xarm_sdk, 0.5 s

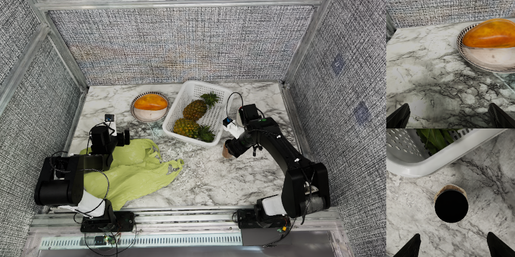R 270 -222 124, 23 18 -95, 63 -77 1, 79. L 386 310 96, 88 0 -47, -3 -100 -6, 93. Camera -183 -37 961, 55 0 -84, -2 -100 -1
right.set_servo_cartesian([270.0, -222.1, 124.4, 179.7, -17.3, 39.5])
right.set_gripper_position(725)
left.set_servo_cartesian([386.4, 310.3, 95.9, -172.4, -61.9, -8.7])
left.set_gripper_position(850)

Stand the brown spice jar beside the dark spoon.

right.set_servo_cartesian([279.6, -214.2, 131.0, 179.9, -20.1, 39.4])
right.set_gripper_position(731)
